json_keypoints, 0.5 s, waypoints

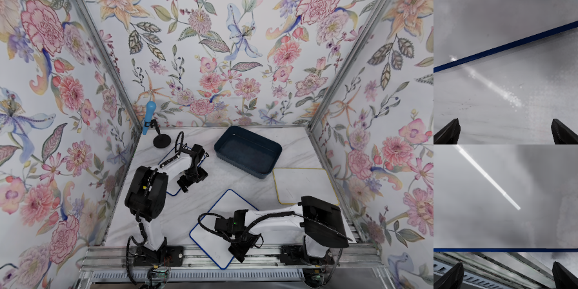R 28 -57 23, -16 -16 -97, 74 -67 -1, 89. L 305 179 51, 0 0 -100, 65 -76 0, 94. Camera -124 61 886, 64 0 -77, -1 -100 -1
{"right": {"points": [46.5, -36.9, 139.4, -12.6, -19.7, 22.8, 68.2, -93.3, 22.2]}, "left": {"points": [305.4, 179.6, 171.5, 342.6, 135.9, 51.7, 268.3, 222.1, 51.3]}}

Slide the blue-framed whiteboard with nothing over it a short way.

{"right": {"points": [49.0, -40.3, 126.9, -11.6, -25.5, 10.5, 71.1, -98.4, 10.4]}}
